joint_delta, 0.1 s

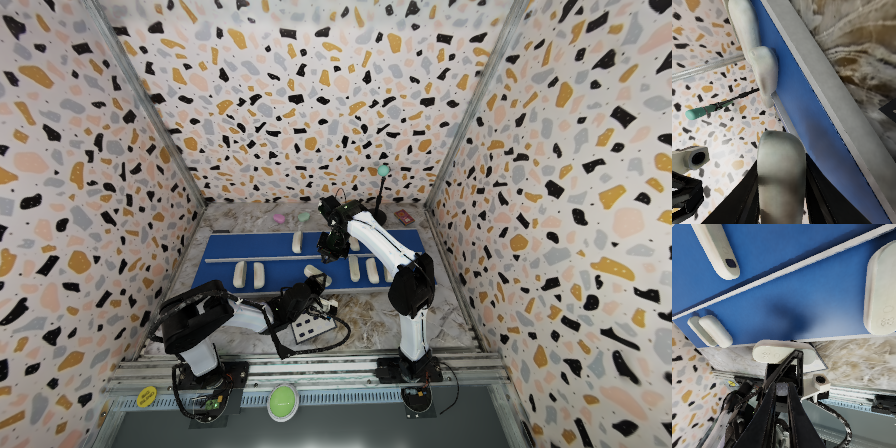R joints 35 113 111 -80 -18 50, 302 -39 185, -5 33 -94, -27 -91 -30, 11. L joints -59 100 33 43 -25 97, 277 -22 89, 79 -50 -35, -12 44 -89, 36. Camera -139 -40 873, 66 -4 -75, -3 -100 3

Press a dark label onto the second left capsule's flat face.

R523504529505492574494 L493501510563488516483
